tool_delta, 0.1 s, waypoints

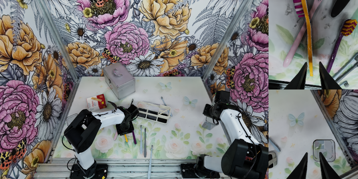R 466 738 433, 23 88 43, 89 -1 -45, 31. L -59 858 360, 1 100 2, 96 -1 29, 31. Camera 883, 0 76 65, 100 0 0

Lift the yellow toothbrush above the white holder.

R519500473502506499501 L496494510502499501501
